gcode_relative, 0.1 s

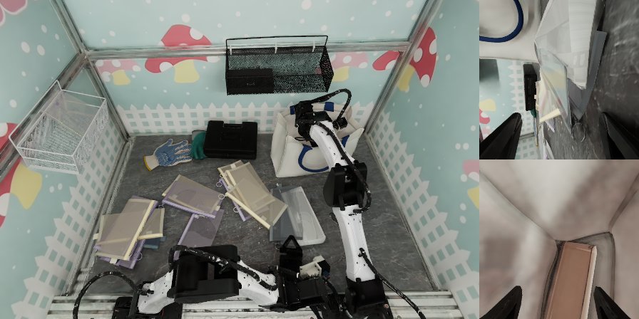R 578 -311 130, 39 -59 -71, -92 -26 -29, 72. L 169 -136 49, 92 -20 -33, -35 -9 -93, 75. Camera -150 27 886, 64 0 -77, -1 -100 -1

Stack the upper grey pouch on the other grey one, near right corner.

T1 G91 G1 X0.0 Y0.0 Z0.0 A0.0 B0.2 C-0.1 S71.1
T2 G91 G1 X0.3 Y0.4 Z0.0 A0.1 B0.0 C0.1 S74.9
